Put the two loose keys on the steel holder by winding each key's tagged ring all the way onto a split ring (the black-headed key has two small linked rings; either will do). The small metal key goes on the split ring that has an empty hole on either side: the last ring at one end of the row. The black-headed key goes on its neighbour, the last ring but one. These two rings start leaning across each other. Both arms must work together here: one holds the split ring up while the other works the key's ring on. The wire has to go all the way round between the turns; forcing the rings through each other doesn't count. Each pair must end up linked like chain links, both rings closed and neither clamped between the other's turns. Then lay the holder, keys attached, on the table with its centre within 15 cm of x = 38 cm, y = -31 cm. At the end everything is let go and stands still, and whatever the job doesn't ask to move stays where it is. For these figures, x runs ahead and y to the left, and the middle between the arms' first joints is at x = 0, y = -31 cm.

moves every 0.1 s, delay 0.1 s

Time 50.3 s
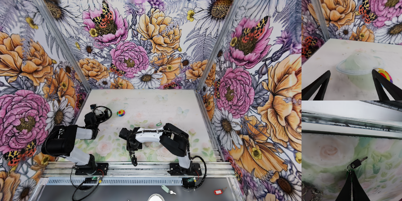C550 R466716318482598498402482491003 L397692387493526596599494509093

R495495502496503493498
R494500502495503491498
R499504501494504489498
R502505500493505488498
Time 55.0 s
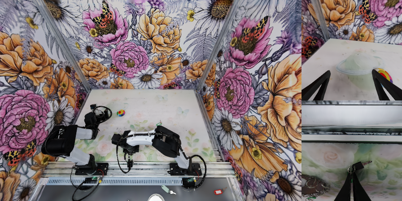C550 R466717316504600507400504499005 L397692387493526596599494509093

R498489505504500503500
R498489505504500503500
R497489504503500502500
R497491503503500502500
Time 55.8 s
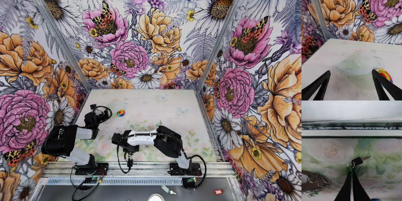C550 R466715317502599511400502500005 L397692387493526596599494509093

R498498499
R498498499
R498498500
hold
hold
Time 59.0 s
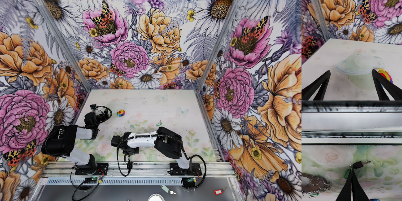C550 R466715315501599511400502500002 L397692387493526596599494509093

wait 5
R500495499
R500491500
R500481500
R498470500
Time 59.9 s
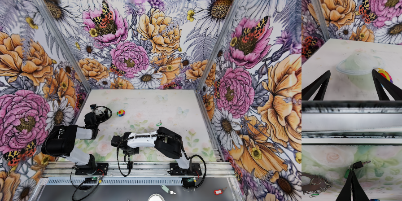C550 R466715314502599511400502500002 L397692387493526596599494509093

R502460504497507501498
R509456508494514501498
R513468507494514500498
R519470509493518499498
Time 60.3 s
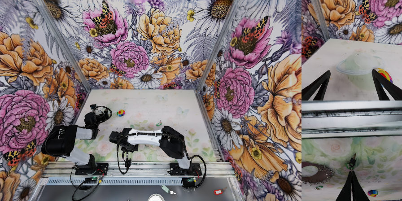C550 R466703316500600509400499505002 L397692387493526596599494509093

R520470507492520499498
R522472510493524501498
R524475513495527503498
R526482512497527504498
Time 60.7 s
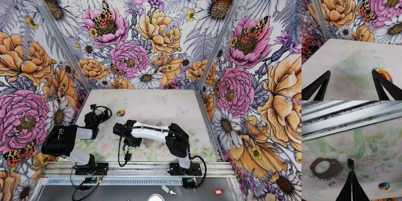C550 R471695320500600504403499525002 L397692387493526596599494509093

R527490510498527504498
R527496510499527503498
R525497512500528505498
R522496515501529506498
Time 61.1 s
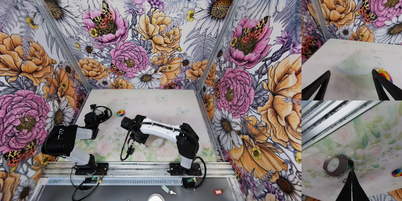C550 R481690324497600504413495549002 L397692387493526596599494509093

R521494517501530507498
R520494518502530507498
R520494518502530507498
R521495518502530507498
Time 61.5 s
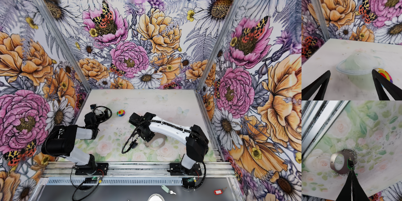C550 R490688328492599507431490571002 L397692387493526596599494509093

R521495519502530507498
R521495519502529507498 L512498492495506502460
R521495519503529507498 L523495484489512504460
R520495519503528507498 L533492477485517505460
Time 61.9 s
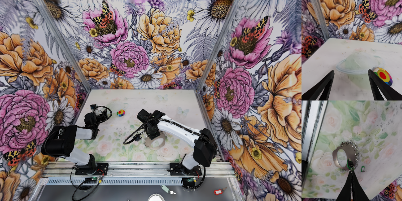C550 R498685332489599511455485588002 L398691386495528596600494507065

R520495519503528506498 L537496475482520506476
R520495520503528508498 L537505475478520507484
R520495521503527509498 L537512473475520507500
R519494522503526512498 L538512469475521508500
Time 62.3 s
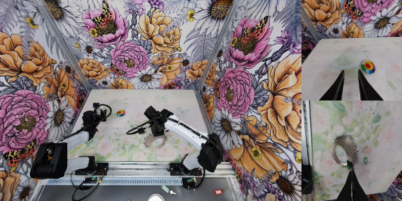C550 R506683337487598517481481596002 L407685381509538592600500490031

R516493523503525516498 L539509467475522508500
R513493523503523518499 L538507465475522508500
R511493522504522520499 L538505464475522508500
R509492523504521520499 L536504463476521508500
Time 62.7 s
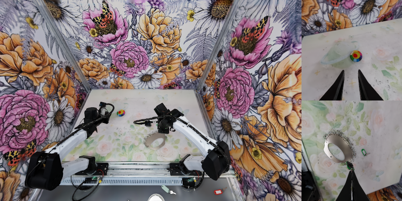C550 R515681342480595524509478597002 L419684374524556579595503470031

R508491524504521521499 L534504463477521507500
R507490525504520521499 L534505462478518508500
R507490525505520521499 L535507461478516509500
R503492520504514516499 L527509467482512508500
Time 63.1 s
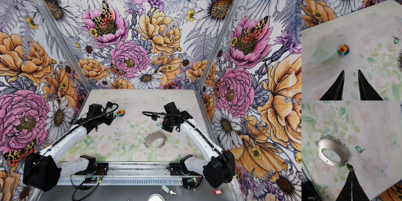C550 R521680346471590532535479591002 L431681365534571562587502450031

R501492519504512515499 L523510469484507510500
R500492518504511514499 L523509470485504511500
R503492519504512514499 L529507469485504512500
R501492516504509511499 L519505477488501510500
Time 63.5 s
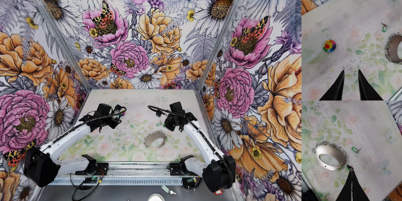C550 R524679350465586538549482585002 L443683356535581547579501439031

R502491517505510511499 L515505478488499511500
R503492518505511512499 L517506476487499512500
R507492520505513513499 L525504472486501513500
R504492518505510511499 L518504476489501510500
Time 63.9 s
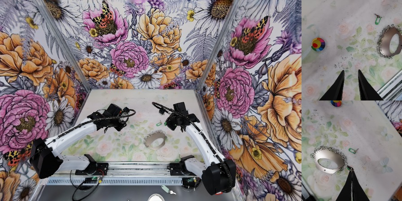C550 R527678352463582543560486579002 L452683349530589536575502434031

R504490519505510512499 L515504476489500511500
R505489520505512513499 L516504474488500512500
R508489521505514514499 L523503473487501513500
R509489522506514515499 L526504470487502514500
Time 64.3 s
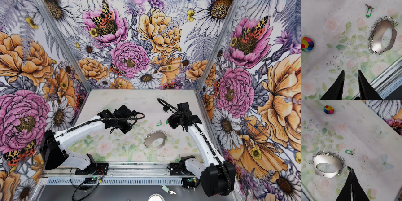C550 R530677355461578549570490571002 L462684343524594526571501430031

R509488522506514515499 L523505469486501515500
R509488523506514515499 L520505470487501515500
R504488519506510512499 L519506470487501516500
R501490515506506508499 L519508468486502516500
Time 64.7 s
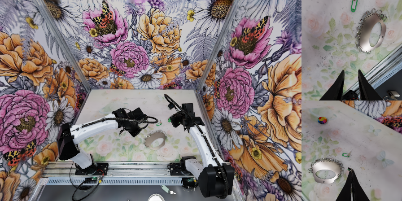C550 R534676358461573556580498559002 L475684335515598514566501425031

R498491512505502505499 L521509467485502516500
R498492511505501504499 L516520470487501514500
R499493510505501503499 L510528475490500511500
R499493510505501503499 L504533479492499510500
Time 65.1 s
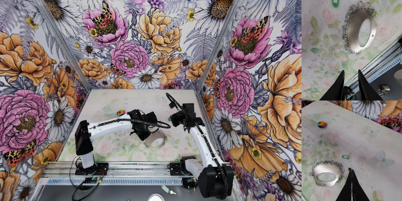C550 R534675359459571558582500557002 L486688328506600505563500422031

R500495509504501502499 L501525486494498508500
R500497506 L500525489496498506500
R500499504 L500524491497498505500
L499524491497499505500
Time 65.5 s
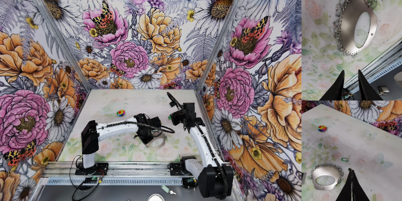C550 R534673361459568561583500556002 L489695325503600502563499422031

R500502500 L499524492497499505500
R500503500 L497521493497499505500
R500503499 L496518493497498505500
R500502500 L495517493498499505500
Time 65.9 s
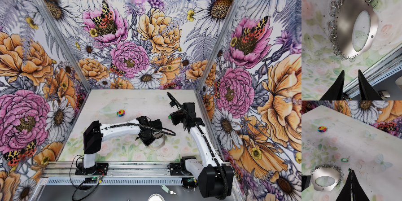C550 R534673362458567561583500556002 L491700325503600501563499422031

L494517492497499505500
L494518491497499506500
L494516492497499506500
L493514493497499506500
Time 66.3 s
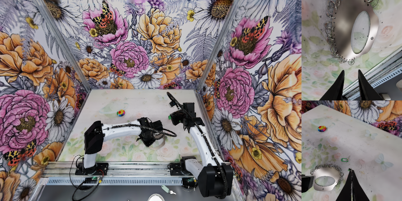C550 R534673362458567561583500556002 L492702324504600502563499422031

L491511493497499506500
L490509493497499506500
L489509493497499506500
L489509493497499506500
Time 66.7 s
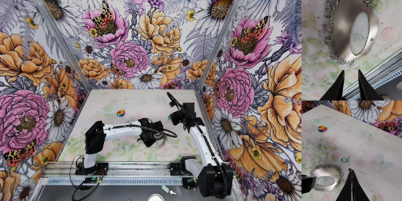C550 R534673362458567561583500556002 L493703324504600502563499422031

L489508493497499506500
L491505494498499505500
L494502496499500503500
L496500498
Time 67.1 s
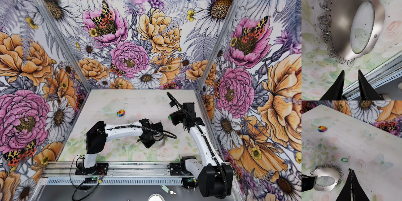C550 R534673362458567561583500556002 L491705323499600500563500423031

L498499500
hold
hold
L501498501
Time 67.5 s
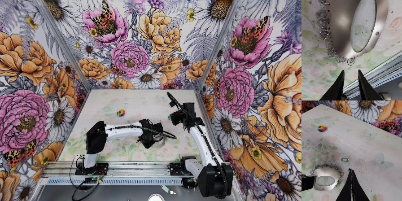C550 R534674362459568561583500556002 L490706322498600499563501423031

L501498501
L501499501
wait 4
L500499501502507497483
L500500501505513495483
L500499501507520493490
L503493503509525490500
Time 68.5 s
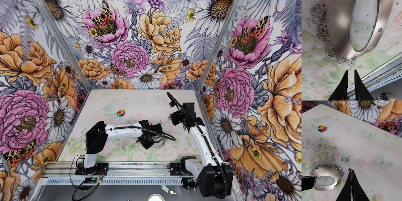C550 R534674362459568561583500556002 L488708321497600499559501419014

L507489505511527488500
L508490507512527488500
L509492507512527488500
L509493507512527489500
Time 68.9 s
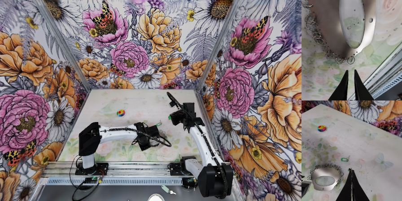C550 R534673362459568561583500556002 L486708321505600504538501408014

L509492507512527489500
L510491507512528488500
L510491507512528487500
L510491507512527487500
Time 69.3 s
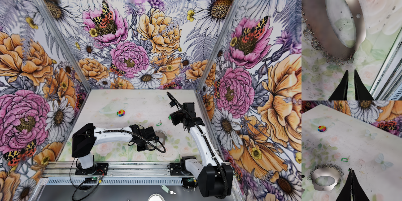C550 R534673362459568561583500556002 L485709321513599508514506401014

L511491506512527487500
L512490507511527487500
L512490507511527487500
L512489507511528486500
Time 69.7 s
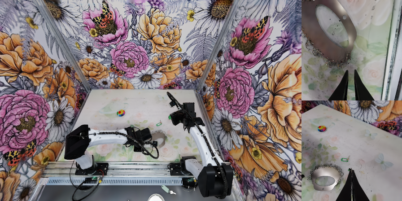C550 R534673362459568561583500556002 L485710320523597510489513401014

L511489506511527486500
L511489506510527486500
L512488506510527486500
L513489505510527486500
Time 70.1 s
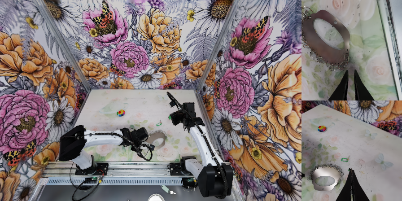C550 R534673362459568561583500556002 L484710321532594510467521408014

L512489504510528485500
L512488503510529485500
L514490503509523487500
L517491503507517488500
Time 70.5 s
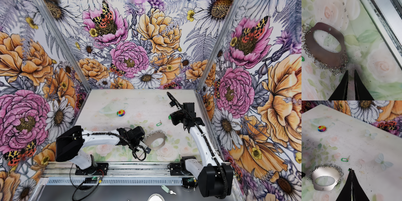C550 R534673362459568561583500556002 L483711321541591506448529420014

L517494503505512490500
L515496503504509491500
L512497503503506493500
L509498503502504495500
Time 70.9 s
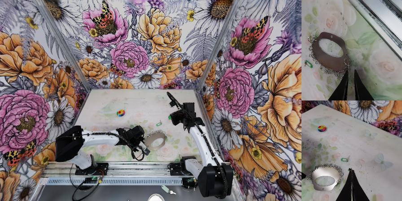C550 R534673362459568561583500556002 L486710321547588505441536428014

L508498503501502496500
L507498502500502496500
L507498502500501496500
L507498503500501496500
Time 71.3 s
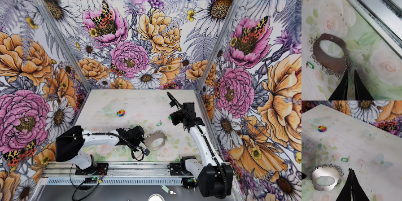C550 R534673362459568561583500556002 L486710321548588505440537429014

L506498502500501497500
L503499502
L502499501
hold
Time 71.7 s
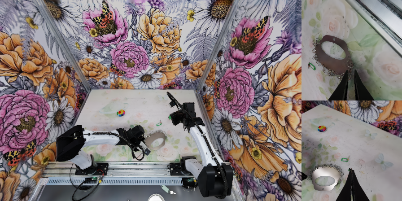C550 R534673362459568561583500556002 L488710322550586504440538429014

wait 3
L500501499
L501502498
L502504498
L503504499
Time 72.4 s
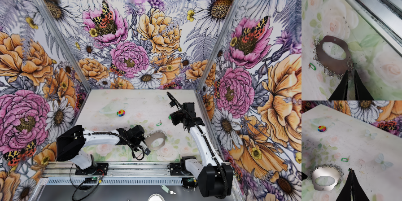C550 R534673362459568561583500556002 L488710322551586504440538430014

L503504499
L503503499
L502502499
L502501499
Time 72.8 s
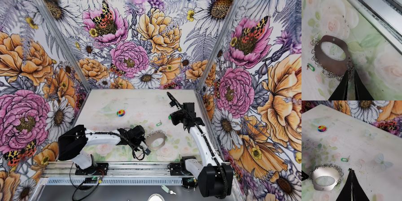C550 R534673362459568561583500556002 L488712322551586504440538429014

L501500498
L501500498
L500500498
hold
L500501498
L500502498
L500502497
